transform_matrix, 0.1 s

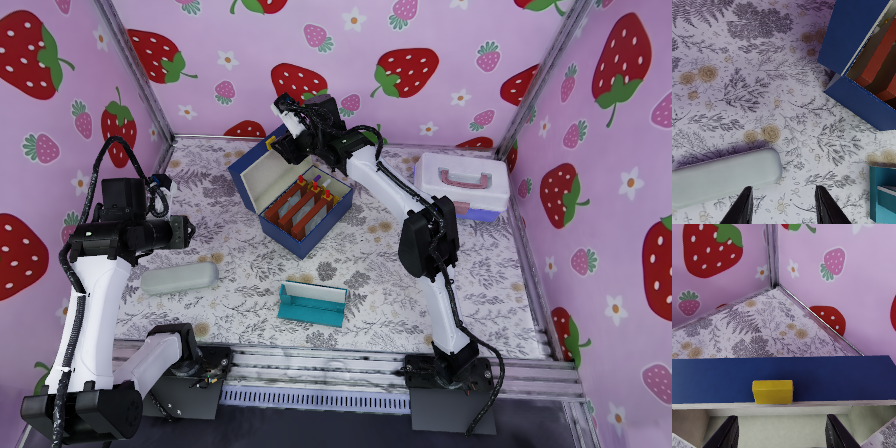R 474 110 276, 52 72 -45, 81 -58 0, 52. L 226 304 235, 60 -10 -80, -1 -99 12, 37. Camera -194 -42 911, 56 1 -83, 4 -100 1
right matrix: 0.263 0.812 0.522 0.474 0.369 -0.584 0.723 0.110 0.892 0.003 -0.453 0.276; gripper: 0.052
left matrix: 0.801 -0.011 0.598 0.226 0.060 -0.993 -0.099 0.304 0.595 0.115 -0.795 0.235; gripper: 0.037

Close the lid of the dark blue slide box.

right matrix: 0.270 0.813 0.516 0.473 0.371 -0.582 0.724 0.111 0.889 -0.004 -0.459 0.272
left matrix: 0.807 -0.014 0.591 0.227 0.061 -0.992 -0.106 0.304 0.588 0.122 -0.800 0.233; gripper: 0.038
